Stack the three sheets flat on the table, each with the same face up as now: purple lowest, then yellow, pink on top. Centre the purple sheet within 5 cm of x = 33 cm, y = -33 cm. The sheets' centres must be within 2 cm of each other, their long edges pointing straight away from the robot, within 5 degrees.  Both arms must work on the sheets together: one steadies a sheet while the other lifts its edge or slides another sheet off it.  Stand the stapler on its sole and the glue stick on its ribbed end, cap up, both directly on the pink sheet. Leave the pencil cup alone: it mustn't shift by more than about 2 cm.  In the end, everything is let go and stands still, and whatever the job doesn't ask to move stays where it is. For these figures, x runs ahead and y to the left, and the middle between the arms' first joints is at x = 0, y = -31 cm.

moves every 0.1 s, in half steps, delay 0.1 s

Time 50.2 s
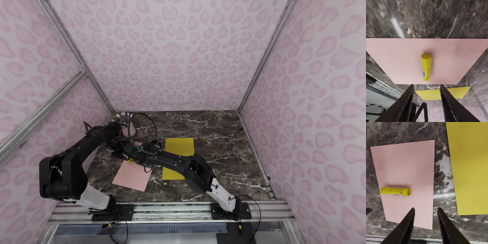C551 R449682318489596527596517478040 L415682328524597495520500598048

R500504500
R498504501
R499504503
R499504503
R498504501
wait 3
L500530496500502500500
L501560493
L502558490
L501560493498504501500
L503558501
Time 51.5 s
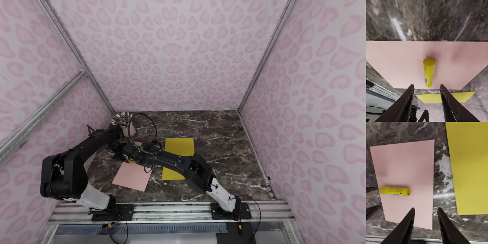C551 R449682318489596526596517478040 L415689326524597494520501598048

L502558499
L505556496
L504548500
L507544501
L505534497500502500492
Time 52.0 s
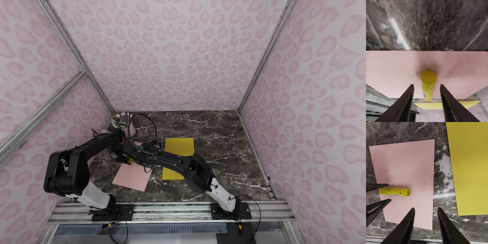C551 R449683318489596526596517478040 L415698326524597495521500598048

L505522496500502500492
L505514496498502501484
L504510494498502501484
L504510489496502500484
L502510490496502500484
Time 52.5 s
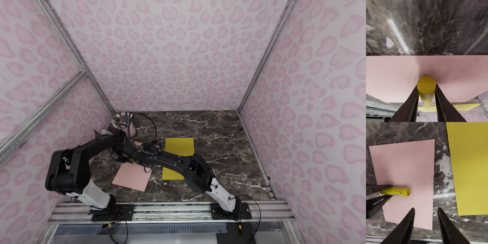C551 R449683318489596526596517479040 L416699327524597496521499598025

L502510490496500500484
L502510490496500500492
L502508490496500500492
L502484490496502500492
L502462490
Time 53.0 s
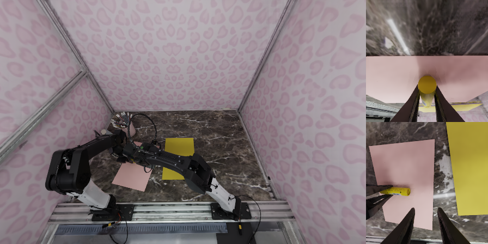C551 R449683318489596526596517479040 L416699327524597496521499598024

L502440490
L501420493
L497428504
L497444504507498501490
L498462501
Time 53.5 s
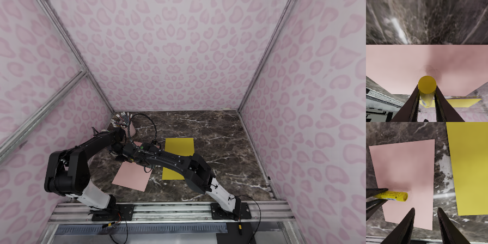C551 R449683318489596526596517479040 L416693326524597492522502598024

L498470501
L497472504
L496472506
L497476508
L497482508
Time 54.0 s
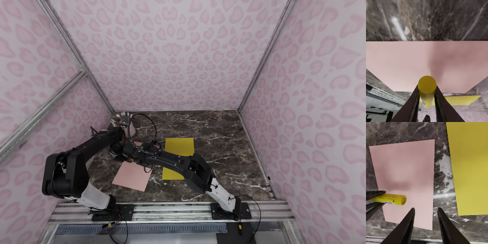C551 R449683318489596526596517479040 L417690325524597493522501598024

L496492506
L497498504
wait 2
R501530502
R501560502
R503568501
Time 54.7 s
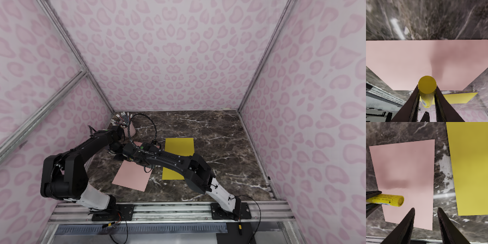C551 R449685318489596526596517478040 L416689326524597494522500598024

R501572502
R492568506
R494566505
R497564504
R497556504
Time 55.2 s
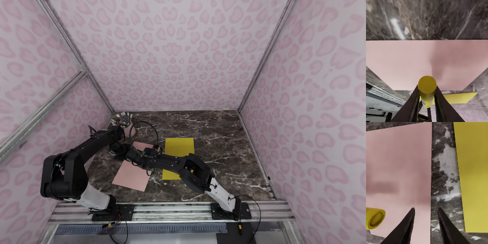C551 R450697318490596526596516478040 L416689326524597494522500598024

R497550504
R499536503501500502494
R503530501500500500494
R506530499497500499489
R507530497497500499489
